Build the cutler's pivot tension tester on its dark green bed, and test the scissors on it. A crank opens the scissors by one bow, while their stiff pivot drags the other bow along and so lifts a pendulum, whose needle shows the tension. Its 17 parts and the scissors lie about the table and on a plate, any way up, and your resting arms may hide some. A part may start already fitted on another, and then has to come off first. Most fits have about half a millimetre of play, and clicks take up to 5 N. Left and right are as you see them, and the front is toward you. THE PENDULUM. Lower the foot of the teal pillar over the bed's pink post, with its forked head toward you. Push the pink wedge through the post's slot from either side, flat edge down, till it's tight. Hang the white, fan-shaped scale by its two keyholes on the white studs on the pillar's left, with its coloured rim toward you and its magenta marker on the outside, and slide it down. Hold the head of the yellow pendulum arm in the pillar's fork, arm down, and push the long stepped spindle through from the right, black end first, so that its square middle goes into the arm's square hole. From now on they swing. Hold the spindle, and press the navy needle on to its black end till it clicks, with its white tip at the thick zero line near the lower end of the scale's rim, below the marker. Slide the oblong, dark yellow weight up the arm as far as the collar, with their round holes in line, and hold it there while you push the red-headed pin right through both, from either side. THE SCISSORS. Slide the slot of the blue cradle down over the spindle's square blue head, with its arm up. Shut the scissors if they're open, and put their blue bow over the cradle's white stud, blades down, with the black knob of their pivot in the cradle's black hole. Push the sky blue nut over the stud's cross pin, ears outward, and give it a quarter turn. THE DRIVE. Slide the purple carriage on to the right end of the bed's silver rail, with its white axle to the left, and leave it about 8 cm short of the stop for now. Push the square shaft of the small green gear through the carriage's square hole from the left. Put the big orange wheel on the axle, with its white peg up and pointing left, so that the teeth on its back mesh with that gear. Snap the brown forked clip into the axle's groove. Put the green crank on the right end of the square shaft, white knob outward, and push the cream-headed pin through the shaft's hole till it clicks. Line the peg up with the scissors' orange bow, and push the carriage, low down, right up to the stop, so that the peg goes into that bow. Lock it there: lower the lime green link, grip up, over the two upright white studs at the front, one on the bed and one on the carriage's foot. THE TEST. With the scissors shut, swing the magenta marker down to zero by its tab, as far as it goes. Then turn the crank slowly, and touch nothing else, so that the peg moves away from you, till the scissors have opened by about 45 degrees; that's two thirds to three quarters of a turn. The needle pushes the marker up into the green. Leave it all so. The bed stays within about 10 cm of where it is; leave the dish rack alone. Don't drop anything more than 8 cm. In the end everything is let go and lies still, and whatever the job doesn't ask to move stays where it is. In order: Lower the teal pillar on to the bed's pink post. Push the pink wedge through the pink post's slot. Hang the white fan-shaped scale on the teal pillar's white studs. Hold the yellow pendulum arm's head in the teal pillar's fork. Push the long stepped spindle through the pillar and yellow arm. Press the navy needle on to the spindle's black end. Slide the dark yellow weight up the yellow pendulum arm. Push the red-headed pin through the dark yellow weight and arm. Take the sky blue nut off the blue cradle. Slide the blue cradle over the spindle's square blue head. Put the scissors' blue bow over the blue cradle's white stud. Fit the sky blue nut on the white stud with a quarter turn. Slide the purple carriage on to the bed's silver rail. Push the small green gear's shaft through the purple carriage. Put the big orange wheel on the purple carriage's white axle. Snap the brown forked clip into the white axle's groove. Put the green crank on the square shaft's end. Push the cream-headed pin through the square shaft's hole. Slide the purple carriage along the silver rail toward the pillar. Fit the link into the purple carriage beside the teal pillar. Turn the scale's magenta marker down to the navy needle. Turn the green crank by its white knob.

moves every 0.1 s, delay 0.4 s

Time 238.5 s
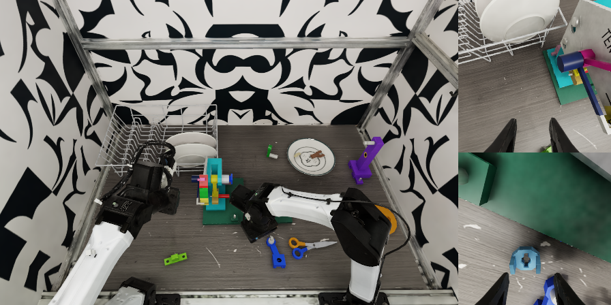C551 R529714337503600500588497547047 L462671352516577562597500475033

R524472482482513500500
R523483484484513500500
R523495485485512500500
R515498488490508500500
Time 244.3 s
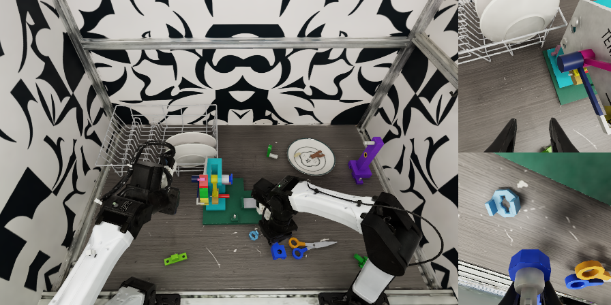C551 R538706329493598484591513540018 L462671352516577562597500475033

R453405540540466542490
R454403538542466543490
R454400536544466544490
R458406533544467544490
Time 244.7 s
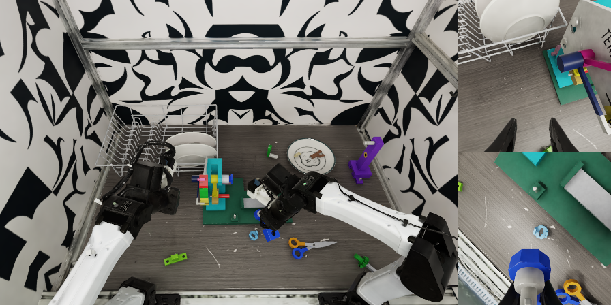C551 R528685339459591510564522573018 L462671352516577562597500475033

R462410530544468543490
R469425525539472538490
R474443520534475532490
R479460515528479525490
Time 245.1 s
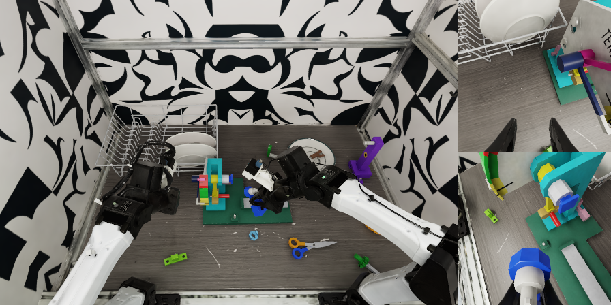C551 R518667350427566518535513593018 L462671352516577562597500475033

R483468512525482522490
R487468510524484521490
R489467509524485521490
R490472509523486520490
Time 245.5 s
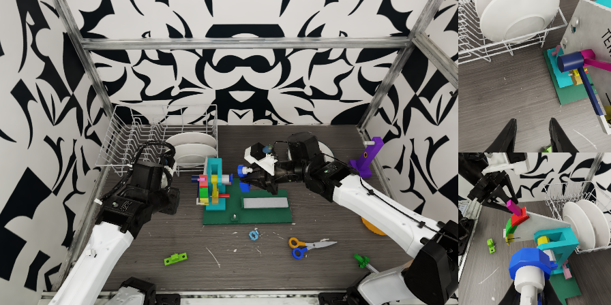C551 R512655357409539516515496599018 L462671352516577562597500475033

R491478509522487518490
R494493508516491513490
R498504506510495508490
R500500503508498505490
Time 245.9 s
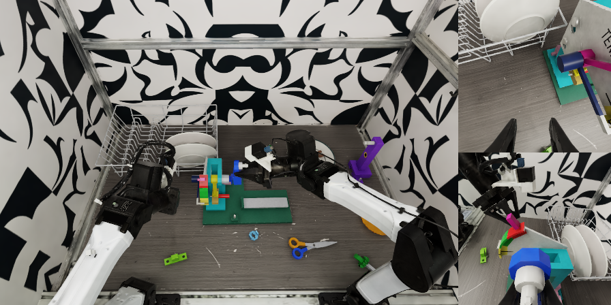C551 R507653361403524508504484599018 L462671352516577562597500475033

R501491502508498505490
R501487503507499505490
R501487502506499504490
R501487502506499504490
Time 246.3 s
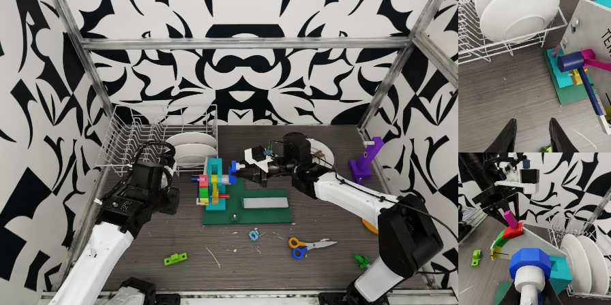C551 R505657363401516502498476597018 L462671352516577562597500475033

R501487502506499504490
R501488502506499504490
R501490502504499503490
R500493501503499502490
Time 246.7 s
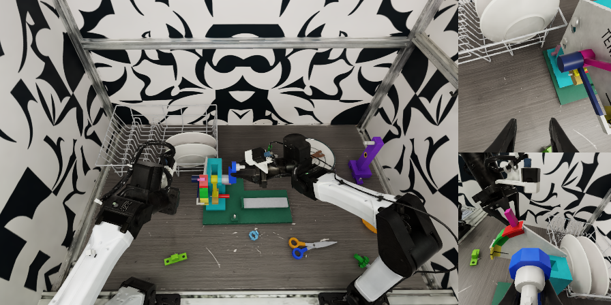C551 R505657363401515502498476597018 L462671352516577562597500475033

R500496501
R500497501
R500498501
hold
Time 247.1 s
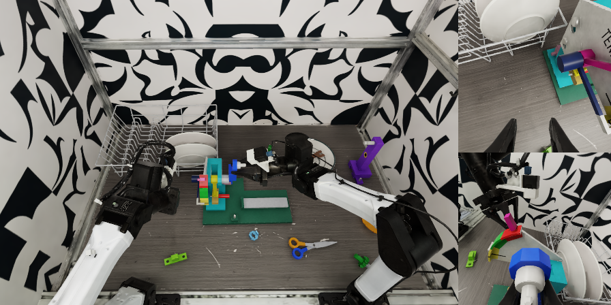C551 R506655364401512502498471596018 L462671352516577562597500475033

hold
hold
hold
hold
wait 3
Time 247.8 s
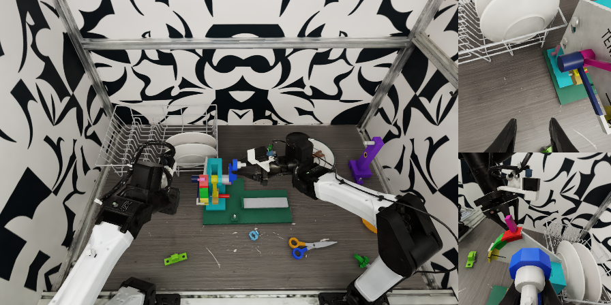C551 R506654364401511501498470596018 L462671352516577562597500475033

hold
R500503501499501499490
R500505501498502499490
R500507501
R500509501
R500510501
R500512500
R501511500
R501510499
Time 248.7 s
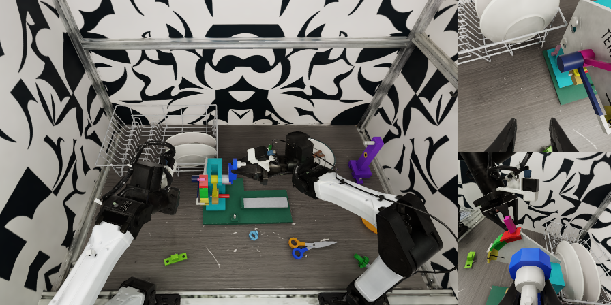C551 R506654364401511502498470595018 L462671352516577562597500475033

R501509499
R501509499
R501509499
R501507500
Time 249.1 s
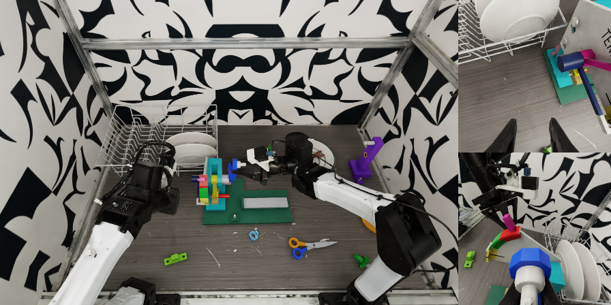C551 R505655364401511502498470596018 L462671352516577562597500475033

R500503500
hold
hold
hold
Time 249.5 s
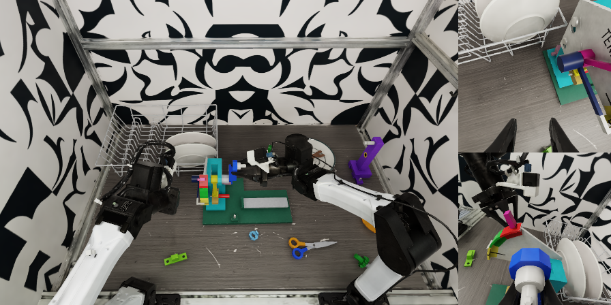C551 R506657364401512503499471596018 L462671352516577562597500475033

hold
hold
R500501499
R500502499
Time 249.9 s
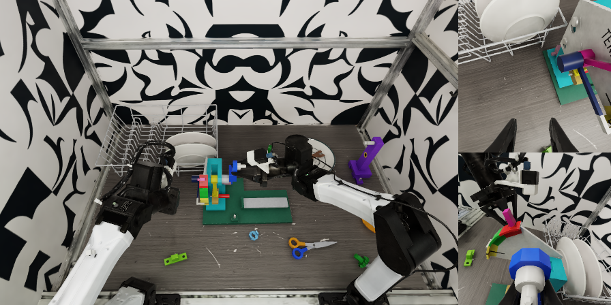C551 R506657364401512503500471596018 L462671352516577562597500475033

R500504500
R499506500
R499507500
R499509500
R499508500
R499507501
R499507501
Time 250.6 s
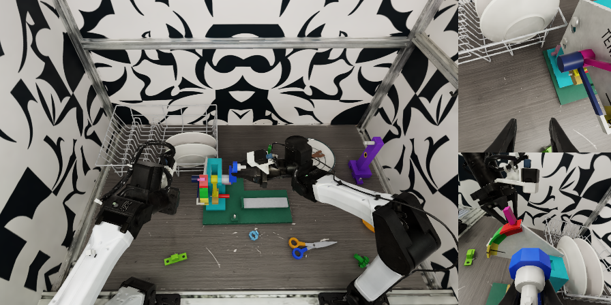C551 R506658364401512503500472596018 L462671352516577562597500475033

R500508500
R500507500
R500507500
R499507501
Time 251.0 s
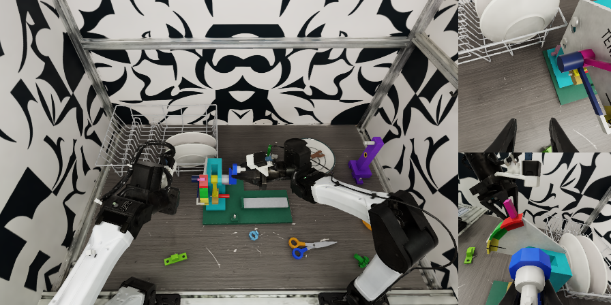C551 R506661364401512503500472596018 L462671352516577562597500475033

R500507501
R500508501500500499490
R500509500498500499490
R500511500497500498490
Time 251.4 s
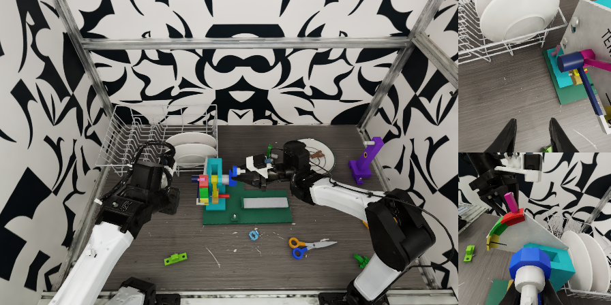C551 R506664364401512503500472596018 L462671352516577562597500475033

R501513501496501497490
R501517501495501496490
R501518501494501496490
R501521500493501495490
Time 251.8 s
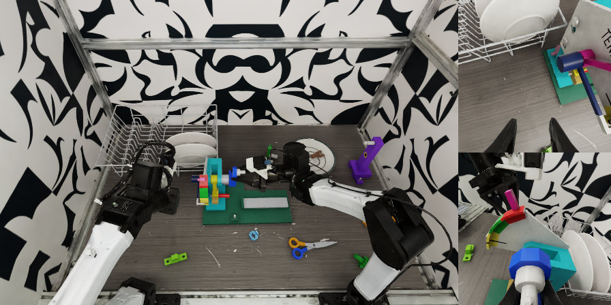C551 R506665364401512503500471596018 L462671352516577562597500475033

R501524500492501495490
R501526500491501494490
R502528500490501494490
R500500500500500500490
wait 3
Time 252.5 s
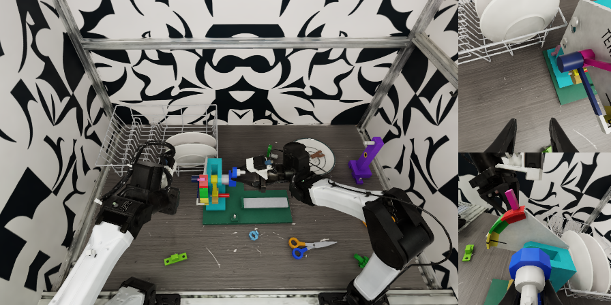C551 R506665364401512503500471596018 L462671352516577562597500475033

R500501500500500500519
R500501500500500500519
R500501500500500500514
hold
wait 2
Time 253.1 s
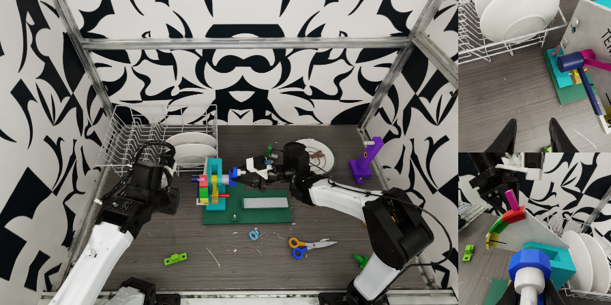C551 R506664365401511504500471596035 L462671352516577562597500475033

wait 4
R513501497499499499500
R526500494499497499500
R534502493498497498500
R536498490500498497500
R530498485501497494500
R525502482500497491500
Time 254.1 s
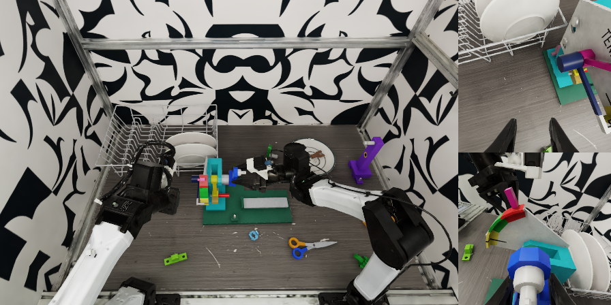C551 R507666365401512504500472596035 L462671352516577562597500475033

R526512479499497485500
R529520475497497481500
R544528468497497472500
R558532462498496464500
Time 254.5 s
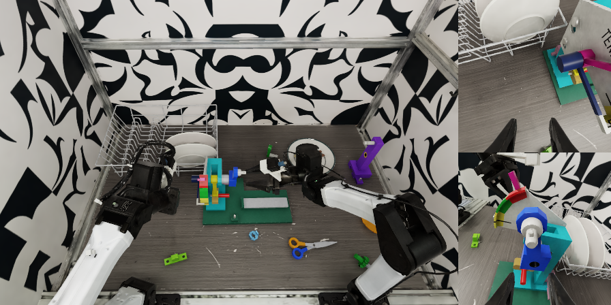C551 R517669364402517505501475597035 L462671352516577562597500475033

R570535459498497458506
R577538455498497454506
R580541455497498452506
R581540457497498451500
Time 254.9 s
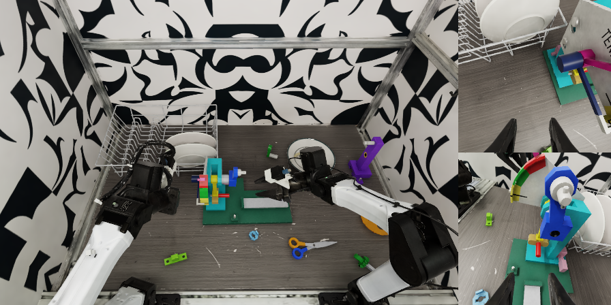C551 R527677359407537504496479598035 L462671352516577562597500475033

R582540459497500451500
R583542458495501451500
R581541458495502453500
R578538461495502455500
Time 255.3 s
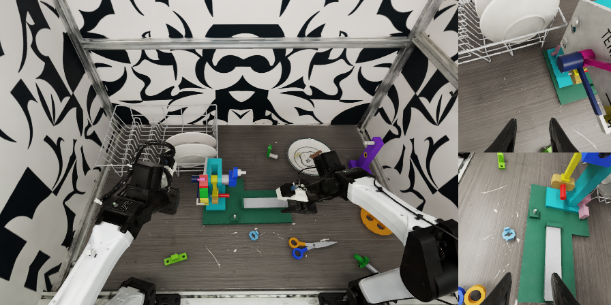C551 R550690350436576506489483598043 L462671352516577562597500475033

R562530464495500465500
R547524467494499473500
R529511477496499484500
R516502485497499491500
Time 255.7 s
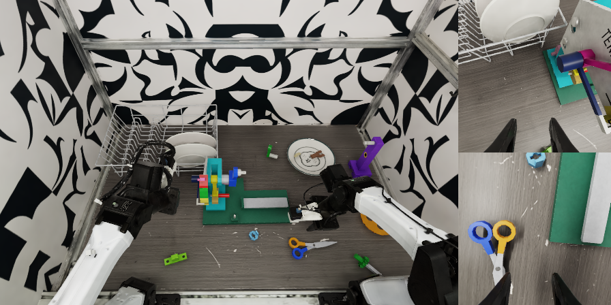C551 R570702340471596505486491599043 L462671352516577562597500475033

R508496492499499496500
R504495493
R503495493
R502495492
